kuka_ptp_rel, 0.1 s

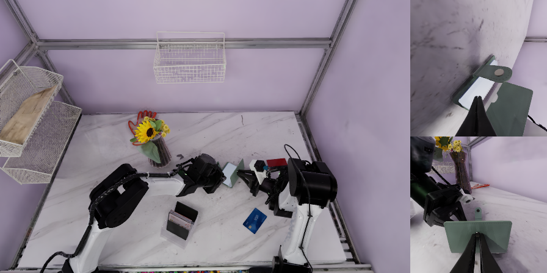R joints -11 120 27 75 -66 -15, 359 -210 63, 55 83 -13, 83 -56 -3, 5. L joints -49 130 81 7 6 -88, 361 -143 27, 40 -63 -66, 41 -52 75, 0. Camera -115 -65 882, 63 -1 -78, -2 -100 0

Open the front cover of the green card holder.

R: PTP_REL {A1 0.00, A2 0.03, A3 -0.11, A4 0.14, A5 0.00, A6 0.00}
R: GRIP(0.0)
L: PTP_REL {A1 0.03, A2 -0.02, A3 -0.09, A4 0.10, A5 0.12, A6 -0.04}
L: GRIP(0.5)
